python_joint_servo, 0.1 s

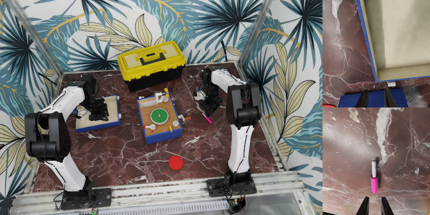R joints 4 123 95 -77 2 -24, 346 -280 50, -26 -4 -96, 48 -88 -9, 19. L joints -5 104 79 -60 14 -97, 346 236 92, 4 -24 -97, 100 2 4, 24. Camera -139 -7 882, 55 -3 -84, -8 -100 -1
right.servo_j([0.077, 2.138, 1.657, -1.337, 0.027, -0.426])
right.gripper.move(0.019)
left.servo_j([-0.084, 1.814, 1.378, -1.045, 0.236, -1.696])
left.gripper.move(0.024)

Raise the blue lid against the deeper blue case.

right.servo_j([0.077, 2.132, 1.661, -1.341, 0.028, -0.429])
right.gripper.move(0.018)
left.servo_j([-0.073, 1.829, 1.359, -1.036, 0.261, -1.796])
